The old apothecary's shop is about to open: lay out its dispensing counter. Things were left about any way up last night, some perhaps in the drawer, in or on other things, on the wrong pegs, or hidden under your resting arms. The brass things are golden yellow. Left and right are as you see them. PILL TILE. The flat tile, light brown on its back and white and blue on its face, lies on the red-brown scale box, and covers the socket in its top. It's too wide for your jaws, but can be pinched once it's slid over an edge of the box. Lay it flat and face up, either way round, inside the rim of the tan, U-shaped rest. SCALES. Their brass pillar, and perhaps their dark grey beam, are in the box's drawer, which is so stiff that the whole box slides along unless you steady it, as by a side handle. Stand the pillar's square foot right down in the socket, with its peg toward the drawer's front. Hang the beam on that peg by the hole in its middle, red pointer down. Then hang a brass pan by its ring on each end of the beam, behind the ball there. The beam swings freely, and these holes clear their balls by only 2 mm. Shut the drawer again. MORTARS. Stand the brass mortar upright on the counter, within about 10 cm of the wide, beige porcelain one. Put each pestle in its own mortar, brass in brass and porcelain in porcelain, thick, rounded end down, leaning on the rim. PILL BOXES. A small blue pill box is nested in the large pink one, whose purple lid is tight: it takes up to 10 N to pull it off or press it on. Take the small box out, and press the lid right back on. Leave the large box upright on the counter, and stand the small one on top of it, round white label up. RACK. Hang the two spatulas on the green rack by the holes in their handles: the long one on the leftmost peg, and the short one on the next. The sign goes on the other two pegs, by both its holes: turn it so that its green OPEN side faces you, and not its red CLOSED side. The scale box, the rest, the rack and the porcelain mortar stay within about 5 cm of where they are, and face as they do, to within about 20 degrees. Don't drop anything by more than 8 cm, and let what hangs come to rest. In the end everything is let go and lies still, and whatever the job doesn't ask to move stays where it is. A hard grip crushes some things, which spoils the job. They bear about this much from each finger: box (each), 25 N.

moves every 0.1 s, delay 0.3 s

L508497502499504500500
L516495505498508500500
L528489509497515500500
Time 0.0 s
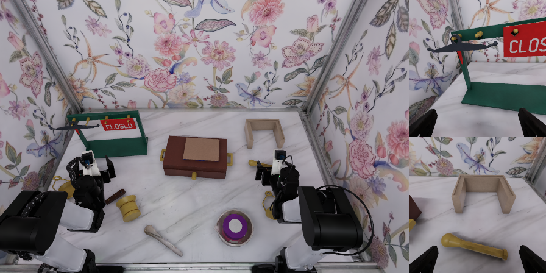C550 R564694384499531595600498502094 L397681378465508593593513534094

L540483513496521499500
L534485512497518500500
L537487513495520500500
L540493512493522501500
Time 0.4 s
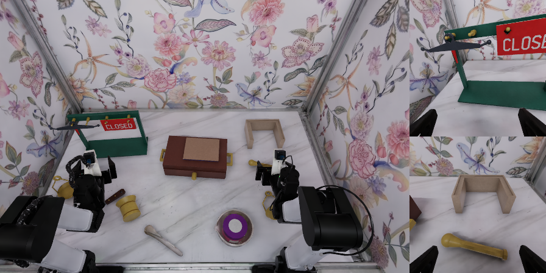C550 R564694384499531595600498502094 L400680378470511595595513528094

L535492511494519501500
L539486511496521500500
L543485511495523500500
L537486510496519500500
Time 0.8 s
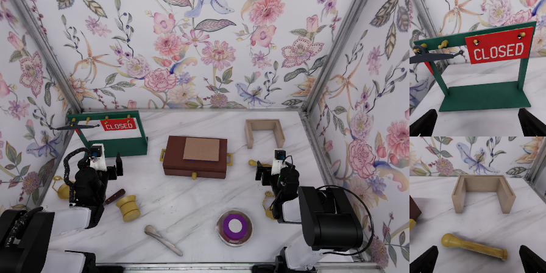C550 R564694384499531595600498502094 L410677382488515598599513510094

L540483510497521500500
L543484509496523500500
L536485507497519500500
L540484509497522500500
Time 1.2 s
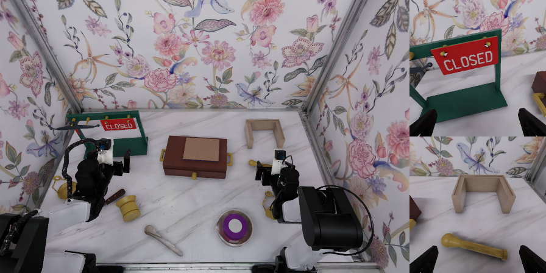C550 R564694384499531595600498502094 L419675385504520598599513493094

L543489509496524500500
L536491507497520500500
L540492507496522500500
L544493507495524500500
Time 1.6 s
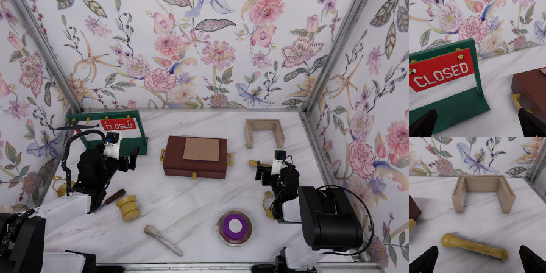C550 R564694384499531595600498502094 L429671388523525594596511474094

L537492507497520500500
L540493506497521500500
L543497505496524500500
L536496505497520500500
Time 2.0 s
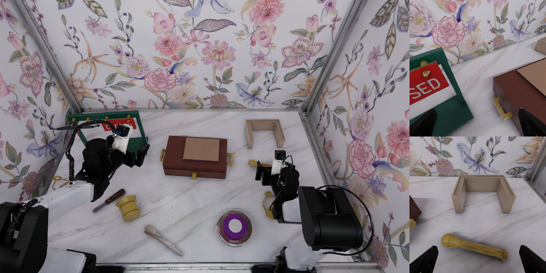C550 R564694384499531595600498502094 L438670391538529588590508458094

L538496505498521499500
L542498504497524499500
L536497504498520499500
L538498504497522499500
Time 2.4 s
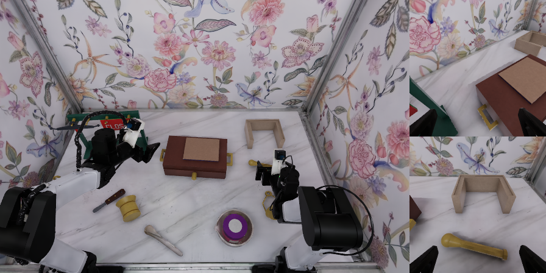C550 R564694384499531595600498502094 L449670395554533577581505441094

L541501502497524499500
L535499503498520499500
L538504501497522499500
L539506499496524499500
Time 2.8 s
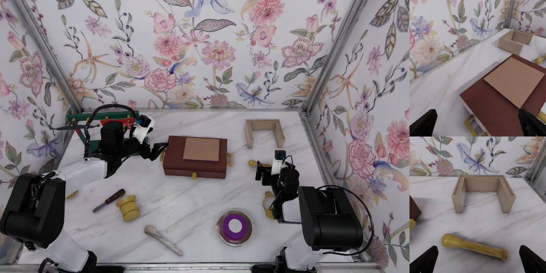C550 R564694384499531595600498502094 L458672397566536565570502428094

L533503501497520499500
L536506500496522499500
L539509498495524499500
L534506499496521498500
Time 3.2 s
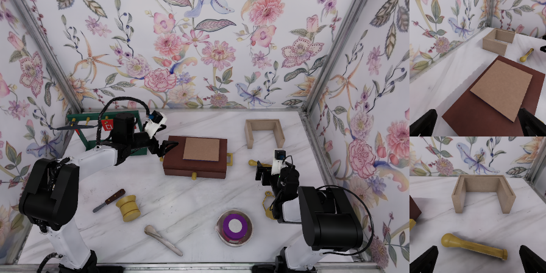C550 R564694384499531595600498502094 L470674401579538548553498415094

L535511497495522498500
L536513495494524498500
L532508497495521498500
L534511495494522498500
